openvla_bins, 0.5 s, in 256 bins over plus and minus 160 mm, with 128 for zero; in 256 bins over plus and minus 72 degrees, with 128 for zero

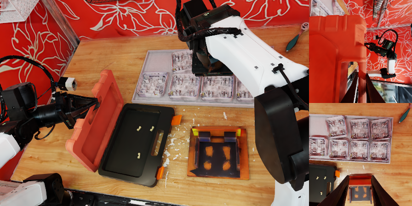R 168 -89 671, 31 18 93, 95 1 -32, 49. L -168 2 679, 96 -25 11, -5 -55 -83, 16. Camera 705, -26 -56 -79

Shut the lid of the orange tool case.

128 128 128 128 128 128 137 131 130 127 129 128 129 44
